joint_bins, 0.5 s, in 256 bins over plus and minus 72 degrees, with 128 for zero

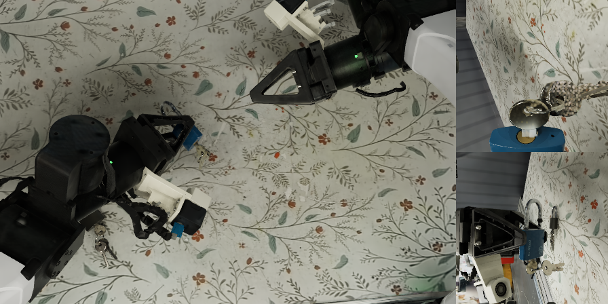R joints 11 117 84 -59 -74 -10, 334 -70 152, -21 94 -26, 19 -23 -96, 20. L joints -34 81 40 7 18 100, 299 42 125, 47 -69 -54, -34 43 -84, 37. Camera 164 8 760, 16 -4 -99, -9 -100 3

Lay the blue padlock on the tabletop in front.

120 129 129 127 128 128 53 123 146 156 90 118 130 0
